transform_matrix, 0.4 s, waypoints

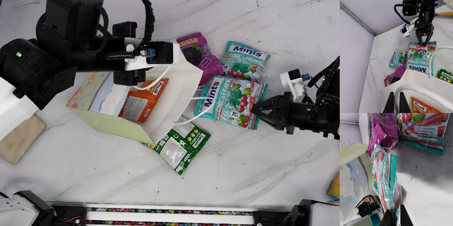R 270 -203 88, 31 80 -51, -14 -49 -86, 11. L 289 16 303, 30 -81 -51, -87 -1 -50, 4. Camera -2 -4 788, 35 1 -94, 3 -100 0
right matrix: 0.941 -0.141 0.306 0.270 -0.335 -0.492 0.803 -0.203 0.037 -0.859 -0.511 0.088; gripper: 0.011
left matrix: -0.395 -0.868 0.301 0.289 -0.589 -0.012 -0.808 0.016 0.705 -0.497 -0.506 0.303; gripper: 0.004

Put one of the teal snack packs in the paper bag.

right matrix: 0.942 -0.179 0.284 0.263 -0.335 -0.473 0.815 -0.201 -0.012 -0.863 -0.505 0.130; gripper: 0.006
left matrix: -0.395 -0.868 0.303 0.289 -0.590 -0.013 -0.807 0.016 0.704 -0.497 -0.507 0.303; gripper: 0.001
